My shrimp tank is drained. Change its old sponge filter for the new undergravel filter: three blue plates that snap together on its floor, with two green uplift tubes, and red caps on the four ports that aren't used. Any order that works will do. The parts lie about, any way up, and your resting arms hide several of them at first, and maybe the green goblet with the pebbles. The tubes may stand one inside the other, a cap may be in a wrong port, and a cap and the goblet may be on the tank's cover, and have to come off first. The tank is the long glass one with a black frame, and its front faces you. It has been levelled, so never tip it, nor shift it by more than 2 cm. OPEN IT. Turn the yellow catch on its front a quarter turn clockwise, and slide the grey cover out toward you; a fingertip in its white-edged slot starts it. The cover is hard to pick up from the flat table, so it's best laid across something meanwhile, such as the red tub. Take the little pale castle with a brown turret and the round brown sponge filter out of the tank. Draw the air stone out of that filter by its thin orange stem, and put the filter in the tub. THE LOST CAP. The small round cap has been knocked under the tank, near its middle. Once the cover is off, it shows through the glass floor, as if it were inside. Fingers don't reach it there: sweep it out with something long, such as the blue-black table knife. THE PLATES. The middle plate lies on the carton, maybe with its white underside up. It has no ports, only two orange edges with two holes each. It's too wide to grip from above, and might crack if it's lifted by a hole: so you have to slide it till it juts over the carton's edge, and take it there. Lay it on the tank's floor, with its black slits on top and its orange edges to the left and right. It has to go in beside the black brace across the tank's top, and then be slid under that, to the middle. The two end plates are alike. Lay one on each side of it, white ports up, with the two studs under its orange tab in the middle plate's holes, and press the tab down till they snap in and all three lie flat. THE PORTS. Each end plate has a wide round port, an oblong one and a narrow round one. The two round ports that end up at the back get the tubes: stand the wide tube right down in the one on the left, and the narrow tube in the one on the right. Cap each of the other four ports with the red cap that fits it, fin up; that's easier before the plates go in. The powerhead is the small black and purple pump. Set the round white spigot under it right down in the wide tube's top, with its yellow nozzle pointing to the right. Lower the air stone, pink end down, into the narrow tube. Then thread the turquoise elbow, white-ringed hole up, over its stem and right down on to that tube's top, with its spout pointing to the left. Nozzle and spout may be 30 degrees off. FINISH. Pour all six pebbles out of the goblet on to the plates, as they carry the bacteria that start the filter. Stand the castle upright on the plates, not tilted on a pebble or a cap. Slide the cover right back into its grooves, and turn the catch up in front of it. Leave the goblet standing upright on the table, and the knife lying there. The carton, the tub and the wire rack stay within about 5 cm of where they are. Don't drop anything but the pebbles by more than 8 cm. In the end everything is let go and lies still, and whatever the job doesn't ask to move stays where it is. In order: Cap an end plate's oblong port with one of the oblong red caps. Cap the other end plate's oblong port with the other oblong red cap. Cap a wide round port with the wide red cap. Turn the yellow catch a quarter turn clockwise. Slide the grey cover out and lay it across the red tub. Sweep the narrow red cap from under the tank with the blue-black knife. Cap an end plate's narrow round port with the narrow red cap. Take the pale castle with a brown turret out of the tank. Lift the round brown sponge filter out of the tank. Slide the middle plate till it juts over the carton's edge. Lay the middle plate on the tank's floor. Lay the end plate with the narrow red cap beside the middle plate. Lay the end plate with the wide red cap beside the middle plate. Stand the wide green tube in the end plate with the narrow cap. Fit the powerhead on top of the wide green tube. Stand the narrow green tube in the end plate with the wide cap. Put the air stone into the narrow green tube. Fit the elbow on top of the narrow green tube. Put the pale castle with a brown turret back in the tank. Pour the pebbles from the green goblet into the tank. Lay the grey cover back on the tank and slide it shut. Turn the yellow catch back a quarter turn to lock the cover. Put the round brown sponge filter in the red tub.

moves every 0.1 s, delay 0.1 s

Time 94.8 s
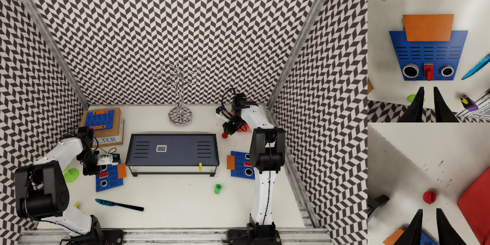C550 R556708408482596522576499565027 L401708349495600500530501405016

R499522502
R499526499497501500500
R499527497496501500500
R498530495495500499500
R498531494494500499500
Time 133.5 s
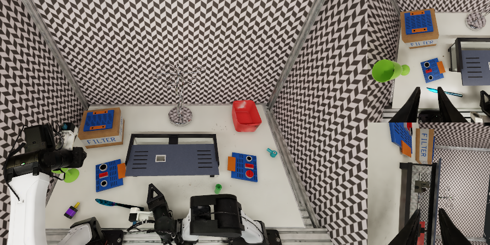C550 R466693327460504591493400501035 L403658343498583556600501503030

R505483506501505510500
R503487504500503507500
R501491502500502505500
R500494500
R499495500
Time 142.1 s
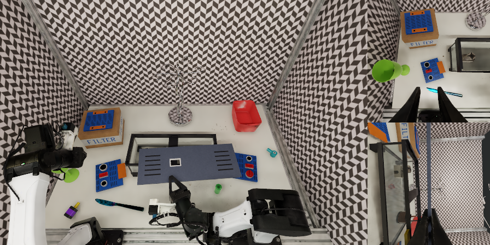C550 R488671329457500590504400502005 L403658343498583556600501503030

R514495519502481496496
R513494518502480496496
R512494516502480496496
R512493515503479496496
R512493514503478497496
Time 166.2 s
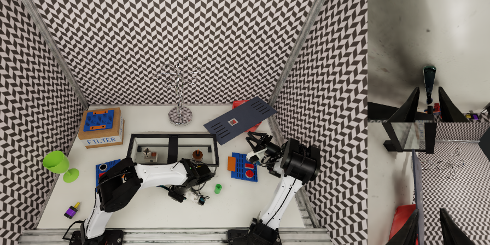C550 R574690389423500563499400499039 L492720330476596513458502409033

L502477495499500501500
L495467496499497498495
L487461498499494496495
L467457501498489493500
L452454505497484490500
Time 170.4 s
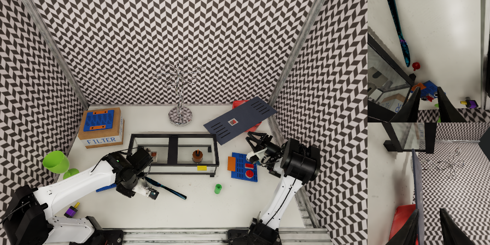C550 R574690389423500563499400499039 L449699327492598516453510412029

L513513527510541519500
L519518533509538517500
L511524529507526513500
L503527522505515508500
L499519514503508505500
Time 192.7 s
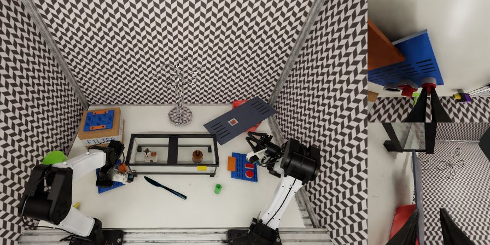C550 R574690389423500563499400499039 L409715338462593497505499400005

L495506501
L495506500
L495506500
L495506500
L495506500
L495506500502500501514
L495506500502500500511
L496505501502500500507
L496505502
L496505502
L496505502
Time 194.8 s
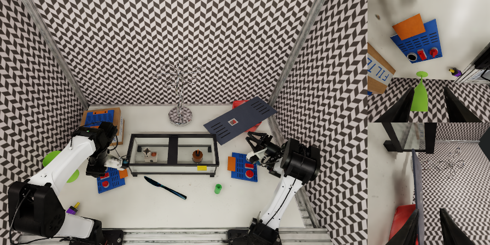C550 R574690389423500563499400499039 L411687343465594502506504400053

L567484531497501484500
L572487534498500483500
L573494535499500482500
L573501536499500482500
L568509534499500483500
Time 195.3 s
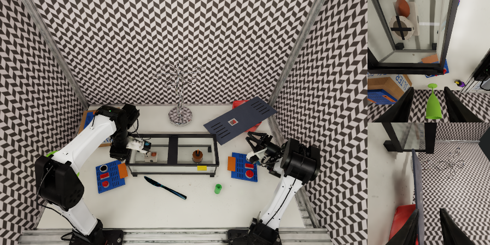C550 R574690389423500563499400499039 L438681359483599503501503400053

L563513534500500484500
L542520522500500489500
L525525513501499493500
L511518506501499496500
L507512504501499497500
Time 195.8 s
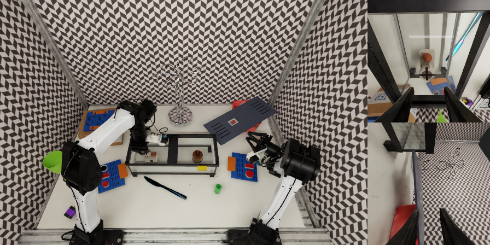C550 R574690389423500563499400499039 L455688368496600501500501400054

L506504504502499497500
L505503503
L504503501
L503502501
L502502500
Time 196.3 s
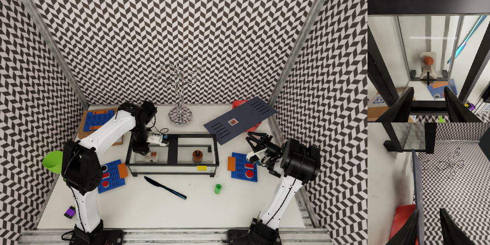C550 R574690389423500563499400499039 L456690369498600502501502400054

hold
hold
hold
hold
hold
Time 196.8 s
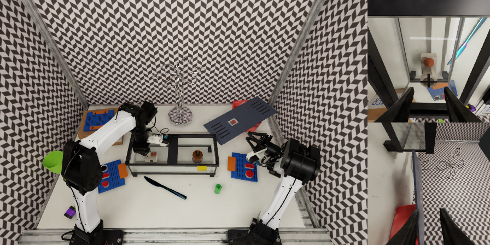C550 R574690389423500563499400499039 L456691369499600502501502400054

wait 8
L502505501
L503511503
L504514504501501500500
L504515505
L502514505
L501513504
L500513503
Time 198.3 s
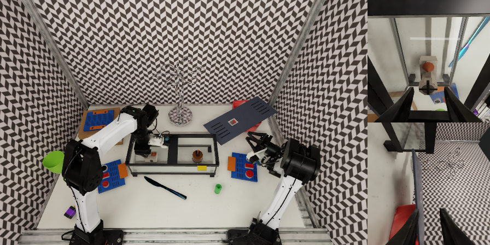C550 R574690389423500563499400499039 L457695369499600503501503400054

L500514502
L500513502500500500500
L500509503
L501505504
L501503503
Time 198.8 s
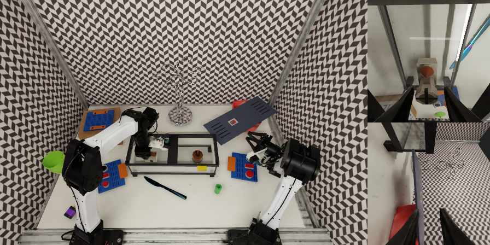C550 R574690389423500563499400499039 L457698368499600503500503400054

L500503503500500501495
L500504502499500501495
L500503502499500501490
L500503502499500501490
L500503502499500501490
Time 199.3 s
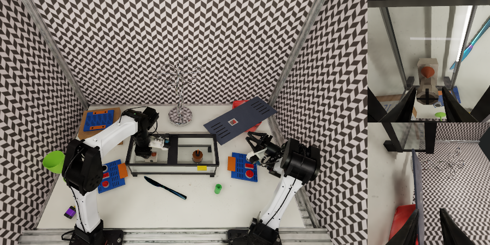C550 R574690389423500563499400499039 L457698369499600503501503400044

L500502502500500500490
L500500502500500500490
L499499501500500500490
L499499501500500500490
L499499501500500500495
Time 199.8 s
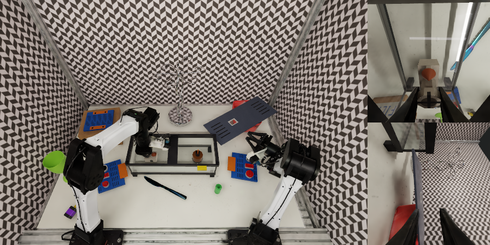C550 R574690389423500563499400499039 L457699369499600502500502400034

L499499500500500500495
L499499500500500500495
L499500500500500500505
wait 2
L498484497499500501500
L497469494
L497452493
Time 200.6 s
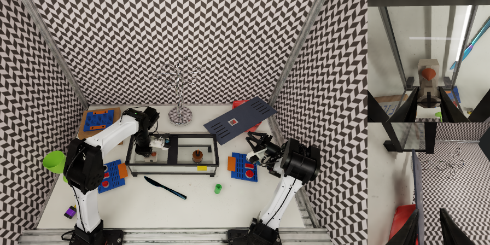C550 R574690389423500563499400499039 L457697369499600502500502400034

L496445491499498500500
L495442482501495499500
L494444473502491498500
L493449452503485496500
L494448439507480494500
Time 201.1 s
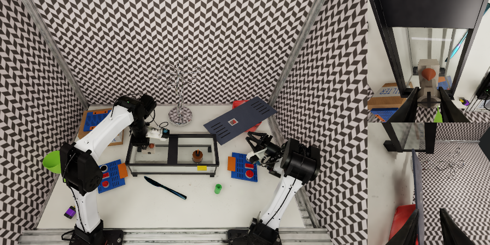C550 R574690389423500563499400499039 L457679367500600505505505400034

L494468427507478494500
L493491423504477495500
L494523429500478497500
L497542439498478499500
L500551446499479499500
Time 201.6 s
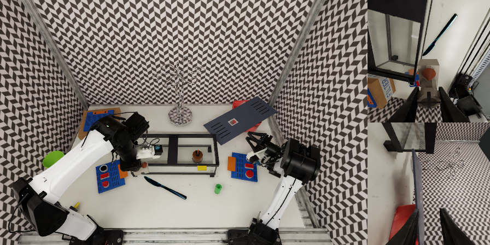C550 R574690389423500563499400499039 L454673336502600506526506404034

L502551449500479499500
L502549449501480498500
L502548449501480497500
L503545458501482497500
L504541467501485497500
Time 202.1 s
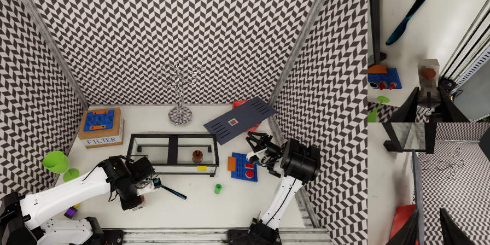C550 R574690389423500563499400499039 L451695310495600499541501409034

L505536483502489496500
L504534493502492497500
L505521500503495496500
L506511502503497496500
L506505503502498496500
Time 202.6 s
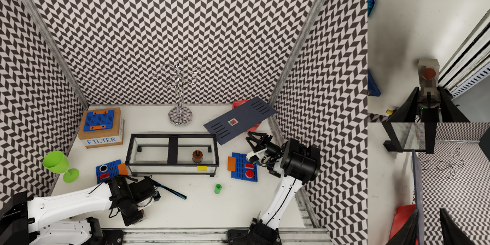C550 R574690389423500563499400499039 L451707303495600498549501413034

L503504501502499498500
L500504500
L499504500
L499503500
hold
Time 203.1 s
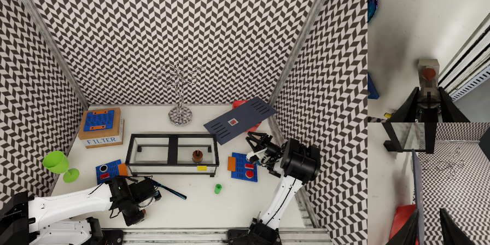C550 R574690389423500563499400499039 L452708303497600499550501414034

hold
hold
L500502500
L501505501
L501505501
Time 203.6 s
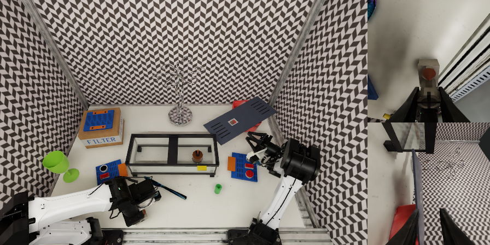C550 R574690389423500563499400499039 L452709303497600500551501414034

L501506501
L501508501
L500507501
L500500500500500500500
hold
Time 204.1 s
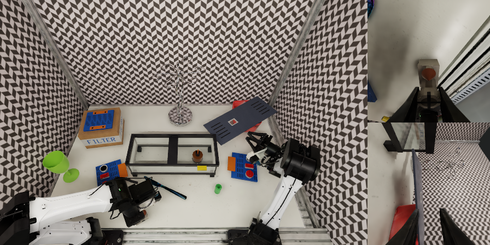C550 R574690389423500563499400499039 L452710303498600500551501414034

hold
hold
L500500500500500500518
L500500500500500500518
L500500500500500500512
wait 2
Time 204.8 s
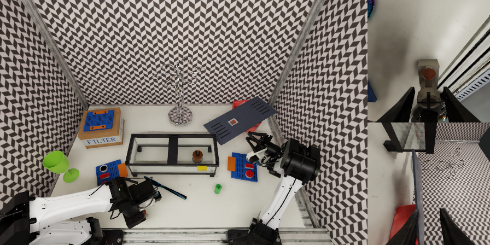C550 R574690389423500563499400499039 L452710303498600500551501414051

hold
R492498496489502506529 L498491499499500501500
R483496491479504512529 L496481498
R472490485470506515516 L499473499
R467486483466507514500 L502468501501500499500
R466488482461509512500 L501477501
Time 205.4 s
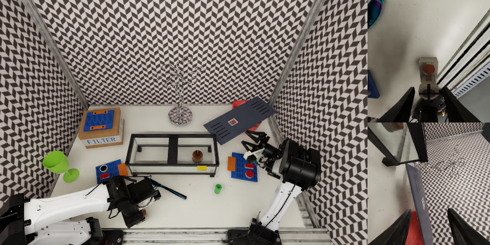C550 R568687385423504564508402517068 L452705304499600501551501414051

R467494480458509510500 L498487499
R468501477454510508500 L497494499
R468507474451510505500 L498495499
R468505472449510501500 L500495500
R468499471449509496500 L501495501
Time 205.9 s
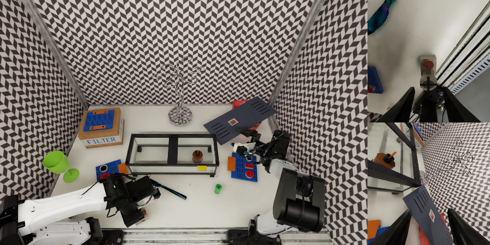C550 R553677378427526563518418555068 L452702303499600501551501414051

R466497468448509490500 L501496502
R465498464446509485500 L501497501
R462508465447508478500
R462517468449508472500
R461540479452507467500
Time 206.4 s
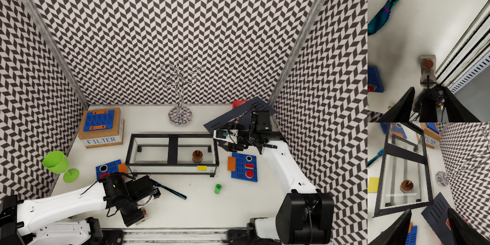C550 R533668371436565542509453588068 L452701303499600501551501414051

R462555487456505463500
R469560494465504466500
R476557499474503471500
R493547497485504481500
R502539497492503490500
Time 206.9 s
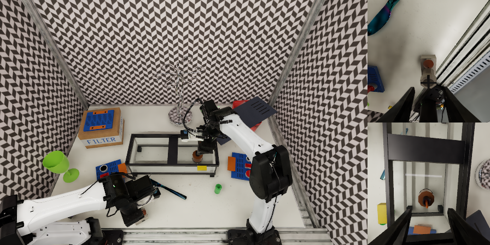C550 R513689370467594504497495600068 L452701303499600501551501414051

R506523497497503495500
R505513499498502498500
R502506502
R502505501
R502505500
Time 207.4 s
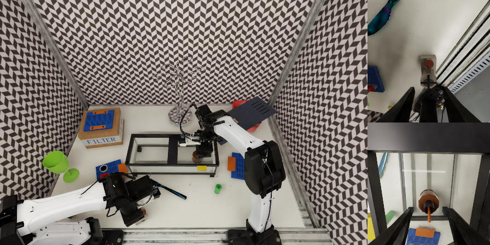C550 R514695369473596501498498600068 L452701303499600501551501414051

R502505499
R503505499
R502505499
R502504499
R501502498
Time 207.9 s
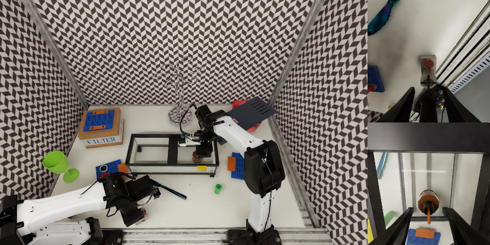C550 R514696369473596501499499600068 L452701303499600501551501414051

R501501498
hold
hold
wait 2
R499506501
R498511502501500500500
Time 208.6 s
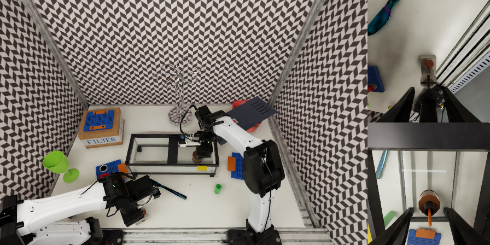C550 R514697369474596500499500600068 L452701303499600501551501414051

R498515503
R497513505502500501500
R497512505
R498510504
R498509503
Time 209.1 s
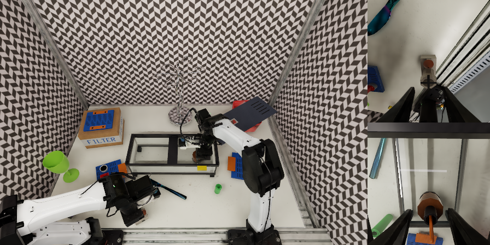C550 R514702368474597500499500600068 L452701303499600501551501414051

R498509503501500500500
R498509502
R499507502
R499505502
R499502502
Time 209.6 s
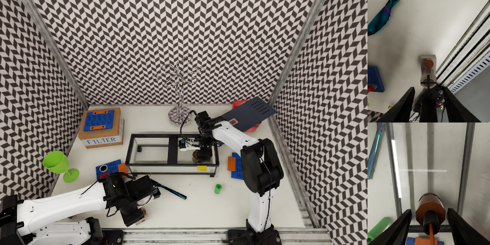C550 R515705368474597500499500600068 L452701303499600501551501414051

R498501502500500500495
R499501502500500500495
R499501502500500500492
R499500502500500500492
R499499502501500501492
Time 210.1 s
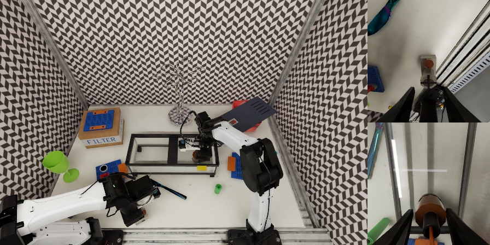C550 R515706368474597499499500600060 L452701303499600501551501414051

R499498502501500501492
R498498502501500501492
R499498501501500500492
R499498501500500500492
R499498501500500500492
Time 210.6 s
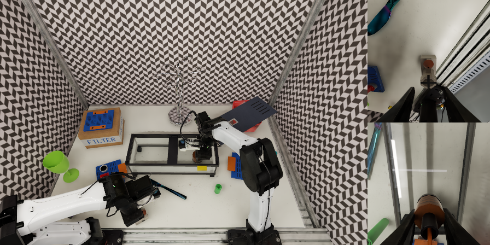C550 R514706369474597500499500600048 L452701303499600501551501414051

R499498501500500500495
R499498501501500501495
R499498501501500501506
hold
hold
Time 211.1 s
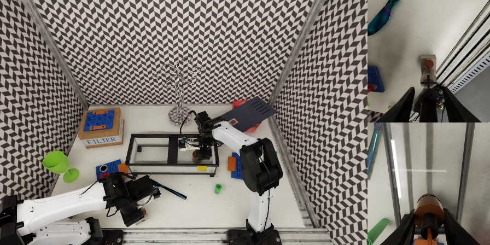C550 R514706369474597500500500600048 L452701303499600501551501414051

hold
R501485497499500500500
R503470494497500499500
R503452493498501499500
R504442492498502499500
R512441483498510498500
R518441475498517497500
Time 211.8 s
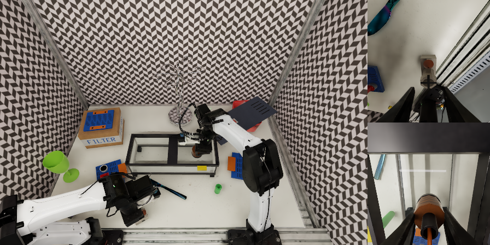C550 R514694370474597501501500600048 L452701303499600501551501414051

R531449459497531496500
R539455450497541496500
R546465442497548496500
R549473439496552496500
R550480442496553497500
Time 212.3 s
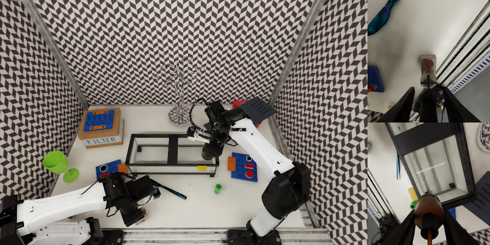C550 R526674355478597510540500592048 L452701303499600501551501414051

R551484444497554498500
R555492447498553499500
R560499449499553500500
R565514456500549500500
R567525462500545499500
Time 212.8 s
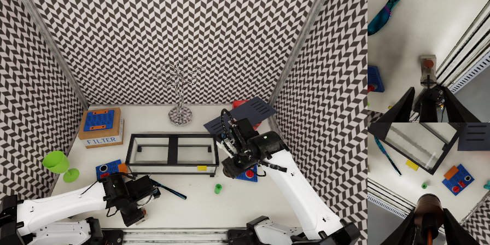C550 R546668333486597521586502550048 L452701303499600501551501414051

R566537471500538499500
R564542479500532498500
R560544485501526498500
R556542490503520498500
R556541493505517497500
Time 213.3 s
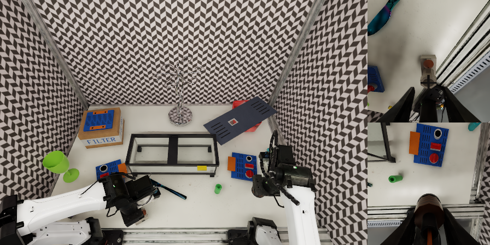C550 R575683320500597522600501493048 L452701303499600501551501414051

R558542494506516496500
R562543493507517495500
R565543492507518494500
R556541495506515494500
R547537498506511494500
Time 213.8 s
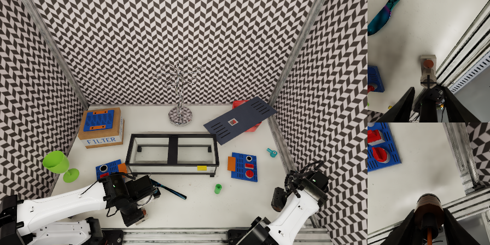C550 R598701311508598520590501456048 L452701303499600501551501414051

R528533503505504494500
R515530504505500495500
R507520505504498496500
R505510505503497497500
R506503505503497497500
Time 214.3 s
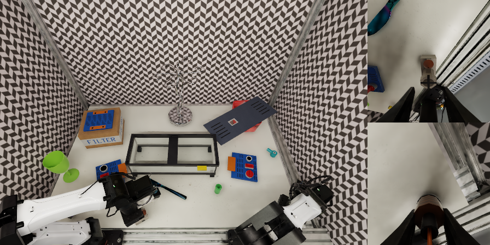C550 R605714310511597520586501449048 L452701303499600501551501414051

R503502504502498498500
R501502503502498499500
R500502502
R499502501
R499502500
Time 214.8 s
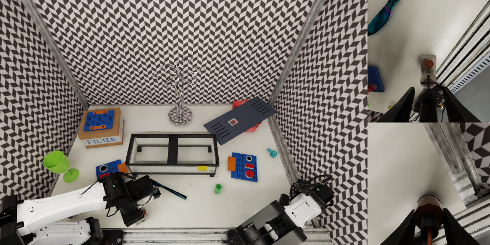C550 R606714311513597522587500450048 L452701303499600501551501414051

hold
hold
R500503500
R501506500
R501508500
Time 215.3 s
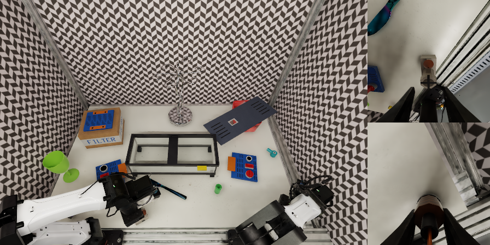C550 R606715311512597523587501451048 L452701303499600501551501414051

R501509501
R500500500
R500500500
hold
hold
